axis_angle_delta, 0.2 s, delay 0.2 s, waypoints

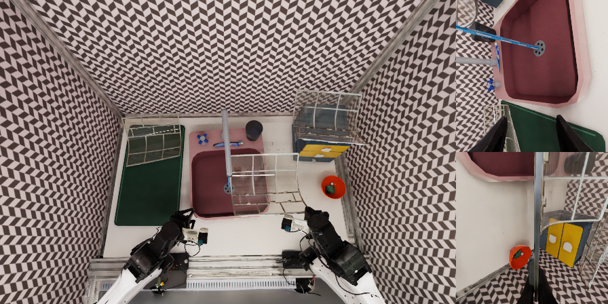R 181 -260 277, 68 1 -74, 74 0 68, 1. L 173 168 211, 61 -46 -65, -71 4 -70, 51. Camera 89 27 1150, 35 0 -94, -1 -100 0

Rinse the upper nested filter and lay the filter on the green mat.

right position: -2.6 0.6 -5.0; rotation: 0.02 0.91 -0.41 4.9; gripper: 0.0
left position: -2.5 -3.4 1.0; rotation: 0.15 0.19 0.97 5.7; gripper: 5.1
